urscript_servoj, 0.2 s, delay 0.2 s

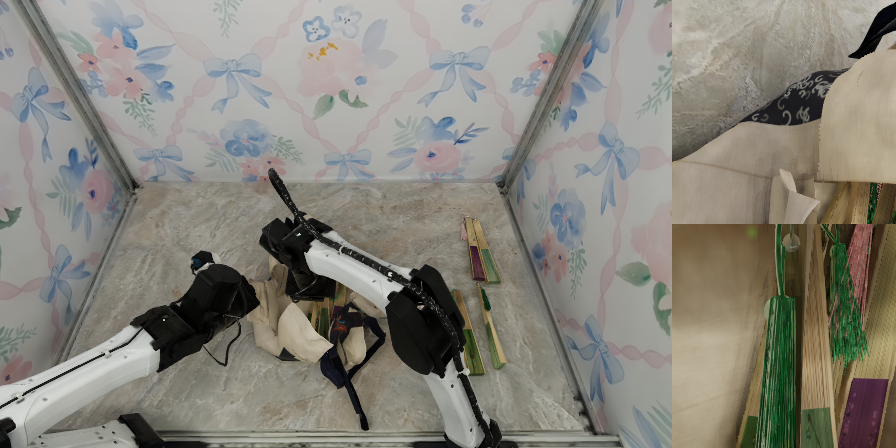R joints 47 122 108 -71 10 52, 312 -8 92, 16 -6 -98, -9 -100 5, 8. L joints -38 67 41 -15 -17 -61, 293 130 145, 73 -23 -64, 25 -79 56, 2. Camera -122 -52 876, 63 0 -77, 0 -100 0
servoj([0.8225, 2.1363, 1.8763, -1.2425, 0.1674, 0.9073]) # right
rq_move(233) # right
servoj([-0.6684, 1.1666, 0.7100, -0.2687, -0.2982, -1.0630]) # left
rq_move(249) # left

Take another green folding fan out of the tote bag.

servoj([0.8016, 1.9529, 2.1289, -1.3774, 0.1127, 0.5736]) # right
rq_move(255) # right
rq_move(255) # left
